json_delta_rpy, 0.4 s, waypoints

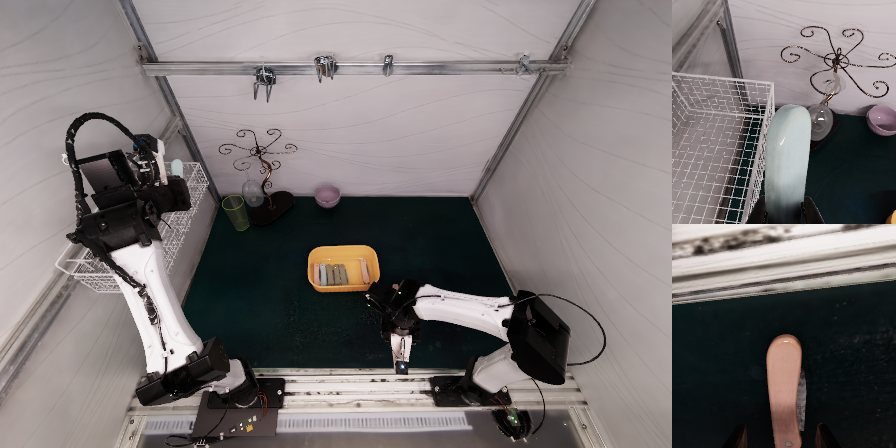R 127 -119 53, -7 -8 -99, 15 99 -9, 37. L 336 415 467, 89 7 -44, 9 -100 2, 18. Camera -124 68 879, 64 -1 -77, -1 -100 0

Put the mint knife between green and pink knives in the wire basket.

{"right": {"position": {"x": -0.3, "y": 0.2, "z": 0.0}, "rotation": {"roll": 0.0, "pitch": 0.1, "yaw": 0.0}}, "left": {"position": {"x": 33.4, "y": 101.2, "z": 12.4}, "rotation": {"roll": 1.0, "pitch": -3.4, "yaw": -5.7}, "grip": 0.15}}
